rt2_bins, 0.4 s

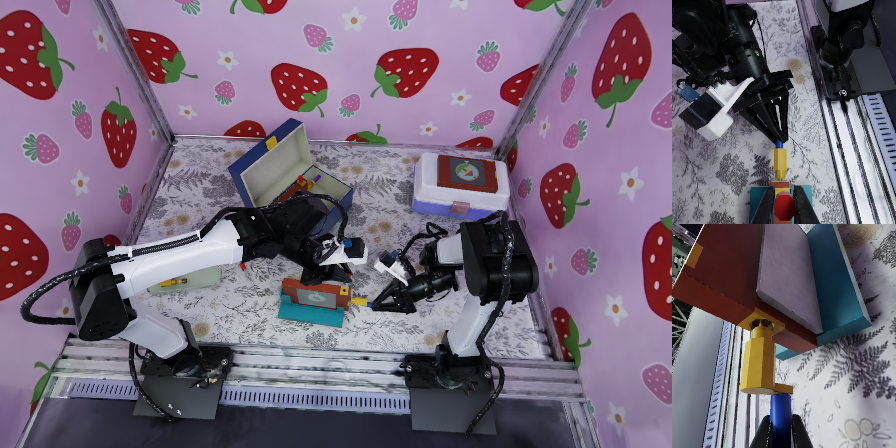R 142 -138 56, -29 87 -39, 71 -9 -70, 12. L 144 -57 211, -9 -73 -68, -99 13 0, 11. Camera -194 -42 911, 56 1 -83, 4 -100 1

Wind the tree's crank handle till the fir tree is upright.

0 130 137 129 128 130 127 235 127 128 129 128 128 128 255
